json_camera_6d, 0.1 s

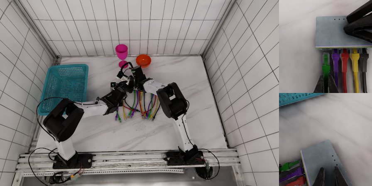R -119 -51 1027, -77 6 64, 32 -83 46, 15. L -157 34 997, -7 -21 98, 100 -5 6, 6. Camera 915, 1 -48 -88
{"right": {"position": [-0.119, -0.051, 1.027], "rotation": [-0.560, -0.556, -0.614, 0.317, -0.829, 0.461], "gripper": 0.015}, "left": {"position": [-0.157, 0.034, 0.997], "rotation": [-0.033, -0.977, -0.209, 0.997, -0.046, 0.058], "gripper": 0.006}}

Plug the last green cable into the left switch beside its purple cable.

{"right": {"position": [-0.115, -0.042, 1.036], "rotation": [-0.586, -0.567, -0.579, 0.325, -0.819, 0.472], "gripper": 0.016}, "left": {"position": [-0.156, 0.034, 0.998], "rotation": [-0.033, -0.977, -0.209, 0.997, -0.046, 0.058], "gripper": 0.000}}
